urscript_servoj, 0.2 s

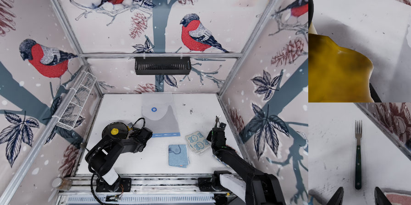R joints 1 62 19 4 26 19, 290 -369 80, 70 -41 -59, -50 -86 1, 42. L joints -37 95 34 4 -48 -57, 327 212 43, 74 39 -56, 53 -84 11, 22. Camera -98 64 897, 64 0 -77, -1 -100 0
servoj([0.0203, 1.0847, 0.3246, 0.0677, 0.4504, 0.3322]) # right
rq_move(138) # right
servoj([-0.6431, 1.6617, 0.6015, 0.0686, -0.8449, -1.0002]) # left
rq_move(194) # left

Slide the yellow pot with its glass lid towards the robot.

servoj([-0.7168, 1.6111, 0.5513, 0.0145, -0.9201, -1.1126]) # left
rq_move(255) # left
